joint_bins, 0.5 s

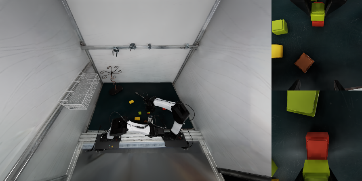R joints 39 103 68 -54 0 49, 249 -100 43, 2 2 -100, -17 -99 -3, 31. L joints -91 112 78 -49 -38 -79, 102 -77 72, 61 -10 -78, -16 -99 0, 52. Camera -133 65 886, 64 -1 -77, -2 -100 0

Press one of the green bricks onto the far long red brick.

128 131 128 128 128 128 0 128 128 128 128 128 128 146
